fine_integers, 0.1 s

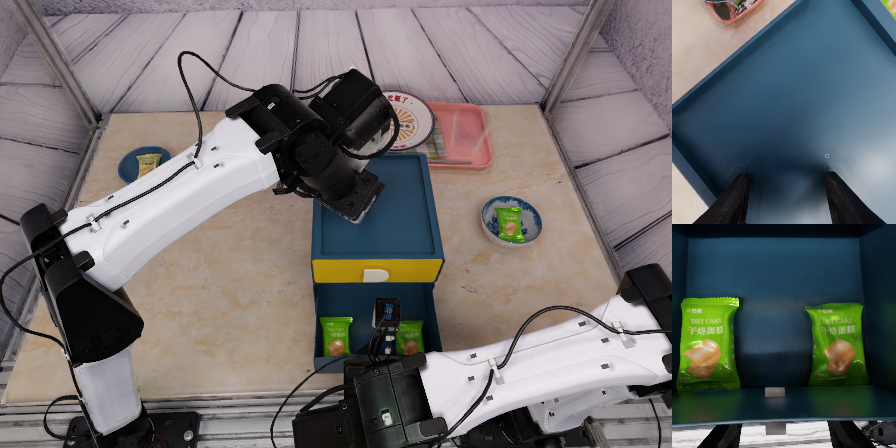R 54 -80 127, 53 -5 -84, -6 -100 2, 57. L 286 -44 234, 36 -28 -89, -62 -78 -1, 53. Camera -117 -8 747, 57 -2 -82, -3 -100 0
5359,-7994,12673,29818,-795,8652,5750,28601,-4386,23445,27528,-9693,6679,5323

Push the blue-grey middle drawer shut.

8635,-7539,12733,29001,-480,11652,5776,28352,-4203,22561,27693,-9739,6241,5250
